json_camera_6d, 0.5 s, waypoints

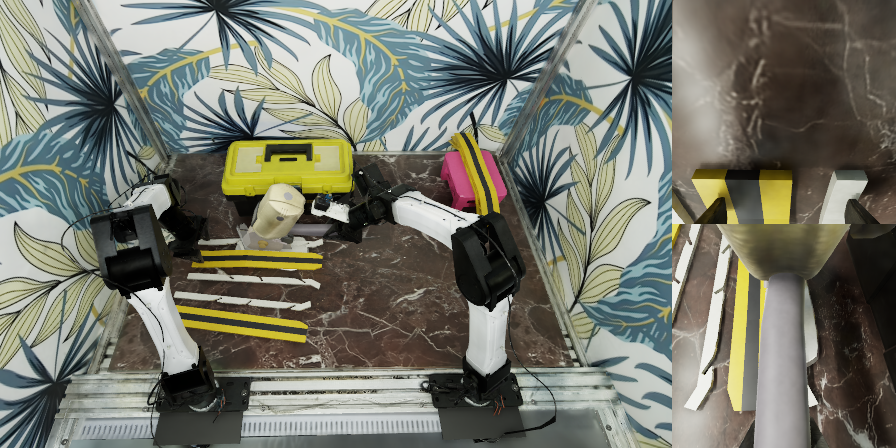R -21 21 929, -74 35 58, 6 -82 57, 25. L -370 69 999, 19 56 81, 4 -83 56, 67. Camera 891, 1 -56 -83
{"right": {"position": [-0.021, 0.021, 0.929], "rotation": [-0.673, -0.453, -0.584, 0.056, -0.819, 0.571], "gripper": 0.025}, "left": {"position": [-0.370, 0.069, 0.999], "rotation": [-0.981, 0.073, 0.181, 0.042, -0.827, 0.560], "gripper": 0.067}}

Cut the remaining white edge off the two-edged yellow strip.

{"right": {"position": [-0.092, -0.013, 0.901], "rotation": [-0.580, -0.435, -0.689, 0.032, -0.857, 0.514], "gripper": 0.000}, "left": {"position": [-0.370, 0.096, 1.013], "rotation": [-0.981, 0.079, 0.174, 0.046, -0.786, 0.617], "gripper": 0.066}}
